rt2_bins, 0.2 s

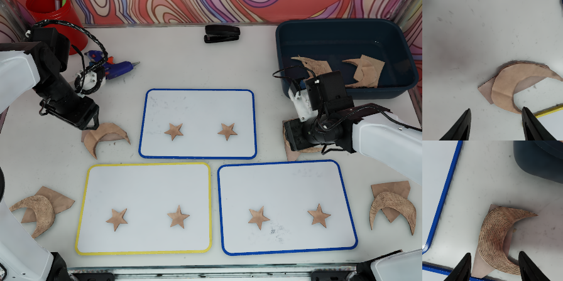R 339 -210 54, 42 10 -90, 28 -96 2, 54. L 371 307 69, 9 0 -100, -48 -88 -4, 58. Camera -11 -3 718, 45 0 -89, -1 -100 -1

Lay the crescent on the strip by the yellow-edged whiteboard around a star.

0 128 128 126 127 132 130 113 128 128 122 128 130 127 105
